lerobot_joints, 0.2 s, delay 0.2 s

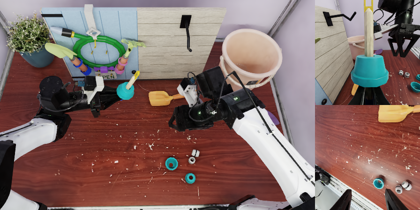R joints 24 82 73 -59 -23 16, 264 -117 187, 12 47 -88, 23 -87 -43, 49. L joints -15 96 43 52 65 7, 342 62 221, 19 -98 -1, -98 -19 -9, 11. Camera -7 -7 861, 44 -6 -90, -2 -100 5
{"right_j1.pos": 23.9, "right_j2.pos": 82.4, "right_j3.pos": 72.8, "right_j4.pos": -59.4, "right_j5.pos": -22.5, "right_j6.pos": 15.9, "right_grip.pos": 56, "left_j1.pos": -14.7, "left_j2.pos": 96.5, "left_j3.pos": 43.0, "left_j4.pos": 52.1, "left_j5.pos": 65.2, "left_j6.pos": 7.1, "left_grip.pos": 13}

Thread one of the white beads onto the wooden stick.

{"right_j1.pos": 20.8, "right_j2.pos": 88.3, "right_j3.pos": 65.2, "right_j4.pos": -66.4, "right_j5.pos": -15.7, "right_j6.pos": 41.1, "right_grip.pos": 55, "left_j1.pos": -14.7, "left_j2.pos": 96.5, "left_j3.pos": 43.0, "left_j4.pos": 52.1, "left_j5.pos": 65.2, "left_j6.pos": 7.1, "left_grip.pos": 0}
